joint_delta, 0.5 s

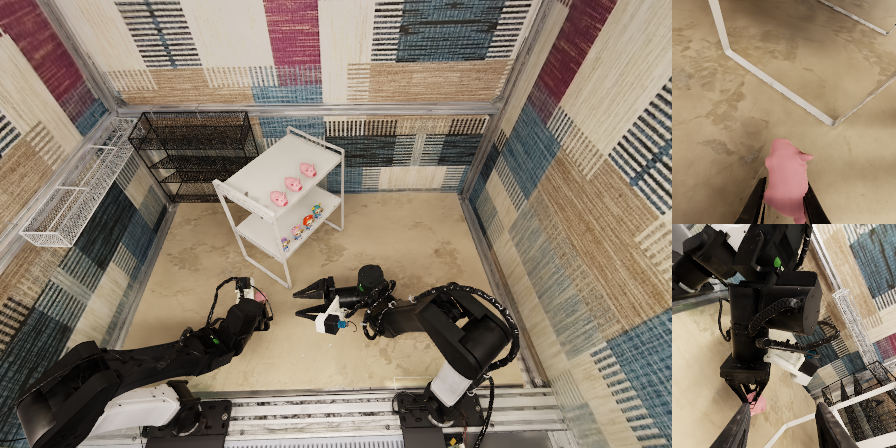R joints 37 95 30 63 -58 -57, 207 27 190, -8 100 -1, 57 6 82, 47. L joints -44 71 18 11 -29 -34, 267 159 66, 79 -11 -61, -2 -99 15, 21. Camera -117 -60 898, 63 -1 -78, -3 -100 -1

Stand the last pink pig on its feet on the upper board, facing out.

R532550474541471415500 L514272498318747614493
